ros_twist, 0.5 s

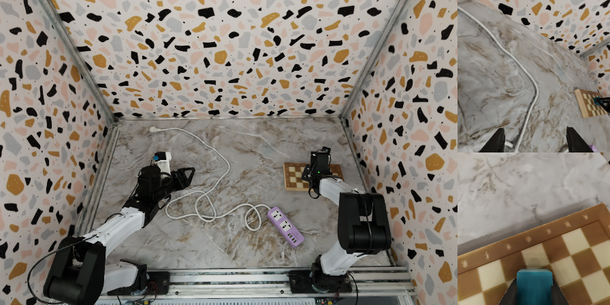R 397 -360 54, 59 -28 -75, -42 -91 1, 29. L 351 153 152, 75 -53 -41, -17 -75 64, 59. Camera -122 -4 964, 57 0 -82, -1 -100 -1

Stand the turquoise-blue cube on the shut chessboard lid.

right_twist: {linear: {x: 0.001, y: 0.000, z: -0.002}, angular: {x: 0.00, y: 0.00, z: 0.00}}
right_gripper: {position: 0.056}
left_twist: {linear: {x: 0.000, y: 0.000, z: 0.000}, angular: {x: 0.00, y: 0.00, z: 0.00}}
left_gripper: {position: 0.058}
